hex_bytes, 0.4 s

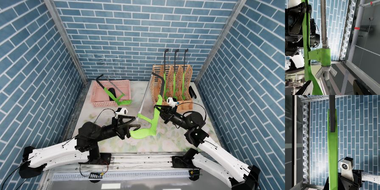R 99 510 332, -88 -22 41, -24 97 1, 8. L -7 481 228, 91 -36 18, -39 -91 13, 59. Camera 882, 4 78 63, 100 -5 0

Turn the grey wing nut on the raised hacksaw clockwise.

8018718249BF7F0834FFF7F47F17F865380E7365BB
